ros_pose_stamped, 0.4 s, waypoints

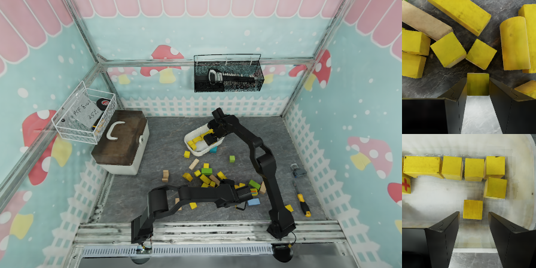R 496 -56 67, 30 21 -93, 57 -82 0, 36. L 148 -81 29, 36 -11 -93, -31 -95 0, 21. Camera -124 53 887, 62 -2 -78, -2 -100 1
right_pose: {position: {x: 0.4963, y: -0.0557, z: 0.0673}, orientation: {x: -0.938, y: -0.291, z: -0.179, w: 0.055}}
right_gripper: {position: 0.0358}
left_pose: {position: {x: 0.1477, y: -0.0813, z: 0.0290}, orientation: {x: 0.970, y: -0.152, z: 0.189, w: 0.029}}
left_gripper: {position: 0.0209}

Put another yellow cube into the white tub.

right_pose: {position: {x: 0.4175, y: -0.1219, z: 0.0996}, orientation: {x: -0.905, y: -0.383, z: -0.173, w: 0.070}}
right_gripper: {position: 0.0369}
left_pose: {position: {x: 0.2025, y: -0.0591, z: 0.0865}, orientation: {x: 0.960, y: -0.200, z: 0.193, w: 0.032}}
left_gripper: {position: 0.0110}
